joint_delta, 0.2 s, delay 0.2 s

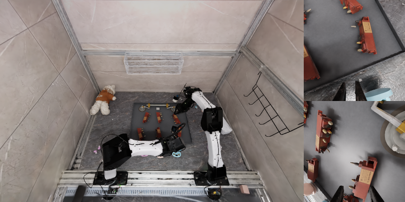R joints 10 139 124 -77 -30 -20, 447 -147 75, -11 49 -87, 45 -75 -48, 38. L joints -72 105 66 -22 -28 -45, 208 -76 83, 58 -26 -77, -36 -93 5, 13. Camera -121 62 902, 64 0 -77, 0 -100 1

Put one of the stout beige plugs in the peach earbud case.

R509502494570398207488 L684515506586557493524
